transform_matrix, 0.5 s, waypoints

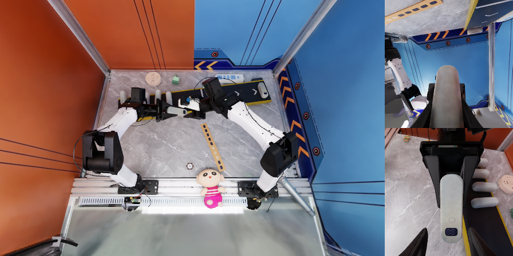R 345 67 201, 7 79 -61, 99 4 16, 51. L 351 124 181, 6 -98 -18, 99 3 15, 34. Camera 5 33 853, 36 0 -93, 2 -100 0
right matrix: -0.155 0.986 0.066 0.345 0.607 0.043 0.793 0.067 0.779 0.163 -0.605 0.201; gripper: 0.051
left matrix: 0.145 0.987 0.062 0.351 0.191 0.034 -0.981 0.124 -0.971 0.154 -0.183 0.181; gripper: 0.034

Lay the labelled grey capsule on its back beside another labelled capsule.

right matrix: -0.150 0.986 0.067 0.356 0.610 0.039 0.791 0.087 0.778 0.160 -0.608 0.168; gripper: 0.052
left matrix: 0.144 0.988 0.062 0.350 0.191 0.034 -0.981 0.124 -0.971 0.153 -0.184 0.180; gripper: 0.015
